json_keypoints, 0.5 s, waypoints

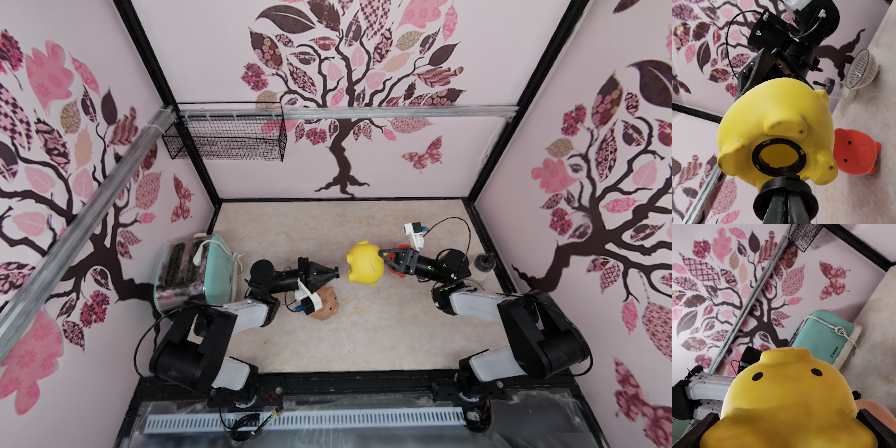R 282 -71 258, 27 95 14, 54 -3 -84, 80. L 242 61 228, 13 -99 6, -29 -10 -95, 1. Camera -135 62 883, 65 -1 -76, -2 -100 0
{"right": {"points": [249.0, -184.9, 241.6, 254.9, -69.1, 300.4, 309.1, -72.4, 216.3]}, "left": {"points": [227.1, 179.8, 220.5, 239.4, 60.1, 217.8, 245.4, 62.1, 237.7]}}

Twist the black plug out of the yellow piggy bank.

{"right": {"points": [269.5, -175.4, 251.0, 290.3, -56.1, 275.8, 321.7, -66.1, 226.6]}, "left": {"points": [208.8, 201.2, 204.7, 249.6, 89.1, 188.4, 260.8, 92.5, 204.6]}}
